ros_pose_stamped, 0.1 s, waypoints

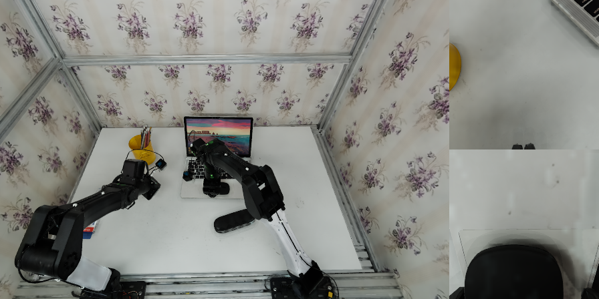R 378 -14 26, 0 0 -100, 100 -5 0, 79. L 382 223 67, 64 -14 -75, -56 -76 -33, 0. Camera -130 -41 876, 64 -2 -77, -3 -100 1
right_pose: {position: {x: 0.3780, y: -0.0143, z: 0.0261}, orientation: {x: -0.725, y: -0.689, z: 0.000, w: 0.000}}
right_gripper: {position: 0.0790}
left_pose: {position: {x: 0.3821, y: 0.2226, z: 0.0666}, orientation: {x: -0.872, y: 0.340, z: -0.348, w: 0.054}}
left_gripper: {position: 0.0000}

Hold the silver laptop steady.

right_pose: {position: {x: 0.3774, y: -0.0183, z: 0.0279}, orientation: {x: -0.724, y: -0.690, z: -0.001, w: -0.003}}
right_gripper: {position: 0.0798}
left_pose: {position: {x: 0.3835, y: 0.2220, z: 0.0669}, orientation: {x: -0.872, y: 0.339, z: -0.348, w: 0.058}}
